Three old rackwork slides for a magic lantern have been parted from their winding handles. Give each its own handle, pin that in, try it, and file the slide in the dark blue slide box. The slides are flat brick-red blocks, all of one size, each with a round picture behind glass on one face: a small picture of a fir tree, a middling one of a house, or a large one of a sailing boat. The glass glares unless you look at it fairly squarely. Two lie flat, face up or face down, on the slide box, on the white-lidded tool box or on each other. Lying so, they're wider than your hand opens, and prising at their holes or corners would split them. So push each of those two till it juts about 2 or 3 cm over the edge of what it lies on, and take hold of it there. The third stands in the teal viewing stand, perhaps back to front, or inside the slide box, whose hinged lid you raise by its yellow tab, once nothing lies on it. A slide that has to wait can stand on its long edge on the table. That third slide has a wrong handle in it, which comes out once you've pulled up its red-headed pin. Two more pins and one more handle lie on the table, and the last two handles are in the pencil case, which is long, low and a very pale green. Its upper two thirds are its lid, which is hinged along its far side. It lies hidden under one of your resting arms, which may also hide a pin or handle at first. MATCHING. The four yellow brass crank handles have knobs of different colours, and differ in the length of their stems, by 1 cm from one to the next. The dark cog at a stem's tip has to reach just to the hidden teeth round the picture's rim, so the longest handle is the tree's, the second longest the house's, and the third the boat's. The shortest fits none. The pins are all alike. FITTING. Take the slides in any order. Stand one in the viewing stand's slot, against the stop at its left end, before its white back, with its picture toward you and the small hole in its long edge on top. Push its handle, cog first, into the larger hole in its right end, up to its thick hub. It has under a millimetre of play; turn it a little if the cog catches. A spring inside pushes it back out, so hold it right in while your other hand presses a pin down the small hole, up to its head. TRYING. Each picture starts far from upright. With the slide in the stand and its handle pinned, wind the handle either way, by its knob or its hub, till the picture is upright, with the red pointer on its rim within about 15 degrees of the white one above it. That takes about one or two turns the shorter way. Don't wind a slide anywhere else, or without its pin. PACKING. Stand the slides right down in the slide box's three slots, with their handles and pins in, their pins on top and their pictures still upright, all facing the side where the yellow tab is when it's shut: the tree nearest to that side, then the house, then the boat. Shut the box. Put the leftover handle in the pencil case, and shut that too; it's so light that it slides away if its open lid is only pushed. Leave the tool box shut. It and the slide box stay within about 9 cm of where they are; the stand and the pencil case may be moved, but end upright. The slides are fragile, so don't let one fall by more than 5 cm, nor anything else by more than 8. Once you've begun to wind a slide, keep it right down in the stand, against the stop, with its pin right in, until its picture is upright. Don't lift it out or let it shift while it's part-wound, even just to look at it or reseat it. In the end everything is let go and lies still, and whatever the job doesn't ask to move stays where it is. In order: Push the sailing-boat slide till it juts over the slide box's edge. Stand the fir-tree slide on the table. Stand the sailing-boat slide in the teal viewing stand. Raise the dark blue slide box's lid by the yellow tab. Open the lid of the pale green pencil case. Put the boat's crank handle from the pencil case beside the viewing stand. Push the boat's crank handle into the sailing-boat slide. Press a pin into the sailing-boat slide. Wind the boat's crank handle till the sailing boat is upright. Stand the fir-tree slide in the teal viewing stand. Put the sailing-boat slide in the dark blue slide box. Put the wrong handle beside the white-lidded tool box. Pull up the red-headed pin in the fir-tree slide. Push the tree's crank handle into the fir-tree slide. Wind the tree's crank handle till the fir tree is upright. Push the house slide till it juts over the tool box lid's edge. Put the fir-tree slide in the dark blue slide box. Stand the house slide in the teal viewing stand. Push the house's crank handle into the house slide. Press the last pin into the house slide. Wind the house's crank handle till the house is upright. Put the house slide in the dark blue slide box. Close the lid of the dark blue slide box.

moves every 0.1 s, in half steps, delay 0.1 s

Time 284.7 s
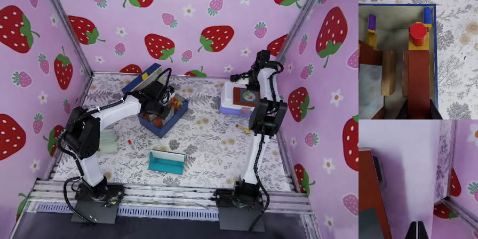C556 R598693434509589545515455588004 L488697394532585543580500440020

L502518504
L504524506
L504530504
L504532504
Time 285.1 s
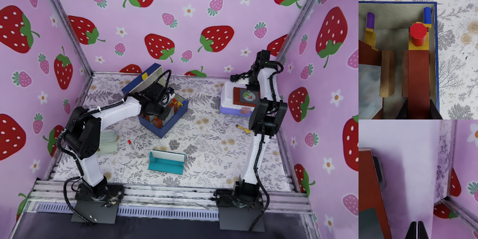C556 R598693434509589545515455588004 L488699394533584543580500440020

L502532504
L502532502
L502534504
L502536502
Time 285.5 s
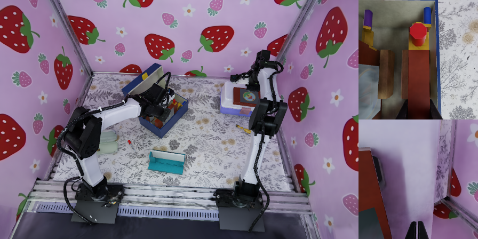C556 R598693434509589545515455588004 L488701394533584544580500440020

L502536502
L502532502
L502528502
L502524502
